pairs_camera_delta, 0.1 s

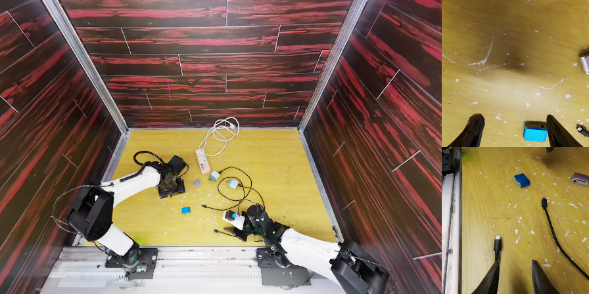R 30 336 810, -80 16 59, 30 -74 60, 36. L -221 218 888, -2 52 86, 97 -20 15, 68. Camera 891, -1 -63 -78

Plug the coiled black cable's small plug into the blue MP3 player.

R: position x=-12 y=+16 z=-5 rotation rx=-0.1 ry=-1.2 rz=-3.4 grip=-1 | L: position x=+19 y=+21 z=-13 rotation rx=-10.8 ry=+2.4 rz=+0.7 grip=-1
